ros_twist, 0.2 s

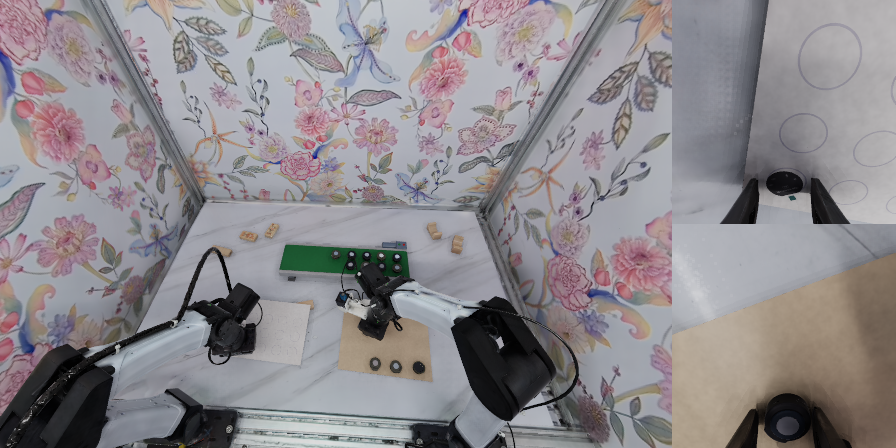R 257 -106 19, 5 17 -98, 93 -38 -2, 37. L 184 236 17, 10 2 -100, 18 -98 0, 37. Camera -44 -36 809, 65 4 -76, 6 -100 -1

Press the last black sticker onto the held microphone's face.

right_twist: {linear: {x: -0.006, y: -0.001, z: 0.002}, angular: {x: 0.00, y: 0.00, z: 0.00}}
right_gripper: {position: 0.022}
left_twist: {linear: {x: 0.000, y: 0.000, z: 0.000}, angular: {x: 0.00, y: 0.00, z: 0.00}}
left_gripper: {position: 0.037}
